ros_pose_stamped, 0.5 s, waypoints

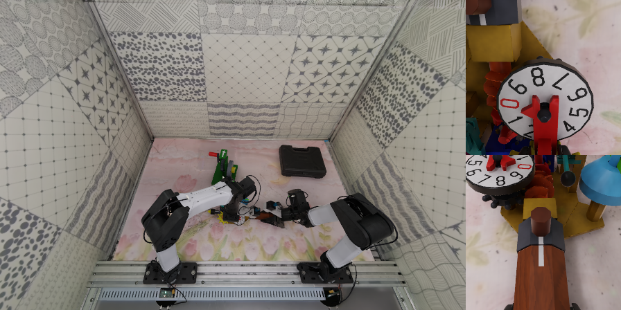R 223 -84 23, 10 85 -51, 99 -12 -1, 32. L 204 67 73, 1 -1 -100, -100 9 -1, 20. Camera -116 76 888, 64 -1 -77, 0 -100 2
right_pose: {position: {x: 0.2227, y: -0.0841, z: 0.0232}, orientation: {x: -0.654, y: -0.574, z: -0.368, w: 0.329}}
right_gripper: {position: 0.0321}
left_pose: {position: {x: 0.2044, y: 0.0673, z: 0.0733}, orientation: {x: -0.674, y: 0.739, z: -0.006, w: 0.002}}
left_gripper: {position: 0.0205}

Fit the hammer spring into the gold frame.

right_pose: {position: {x: 0.2226, y: -0.0840, z: 0.0230}, orientation: {x: -0.653, y: -0.574, z: -0.368, w: 0.329}}
right_gripper: {position: 0.0000}
left_pose: {position: {x: 0.2141, y: 0.0742, z: 0.1135}, orientation: {x: -0.636, y: 0.771, z: 0.011, w: 0.014}}
